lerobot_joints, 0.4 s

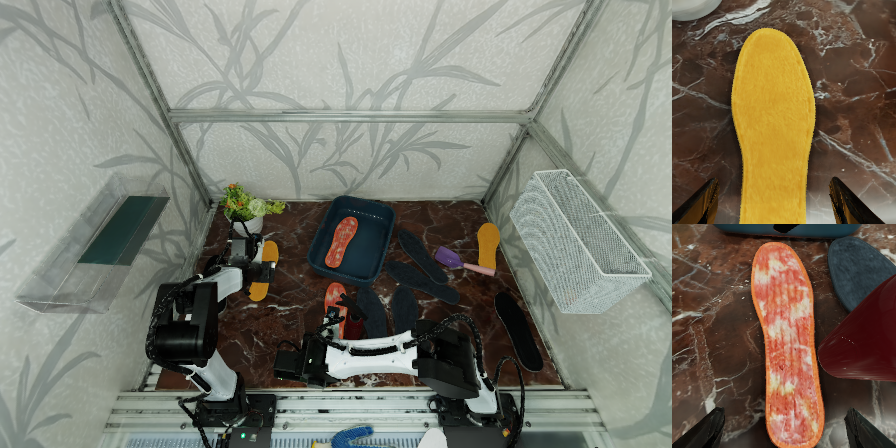R joints 83 121 87 -57 38 94, 157 68 62, 62 -9 -78, -19 -98 -3, 83. L joints 1 96 48 -7 1 4, 393 300 44, 55 -4 -83, -7 -100 0, 74. Camera -115 52 889, 64 0 -77, 0 -100 0
{"right_j1.pos": 82.8, "right_j2.pos": 120.7, "right_j3.pos": 87.3, "right_j4.pos": -57.2, "right_j5.pos": 38.3, "right_j6.pos": 94.0, "right_grip.pos": 88, "left_j1.pos": 1.5, "left_j2.pos": 96.5, "left_j3.pos": 47.7, "left_j4.pos": -6.6, "left_j5.pos": 1.4, "left_j6.pos": 3.6, "left_grip.pos": 78}

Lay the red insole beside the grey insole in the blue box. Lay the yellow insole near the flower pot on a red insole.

{"right_j1.pos": 82.0, "right_j2.pos": 122.0, "right_j3.pos": 88.8, "right_j4.pos": -59.7, "right_j5.pos": 37.7, "right_j6.pos": 94.5, "right_grip.pos": 89, "left_j1.pos": 2.3, "left_j2.pos": 94.7, "left_j3.pos": 46.9, "left_j4.pos": -5.0, "left_j5.pos": 3.2, "left_j6.pos": 5.1, "left_grip.pos": 78}
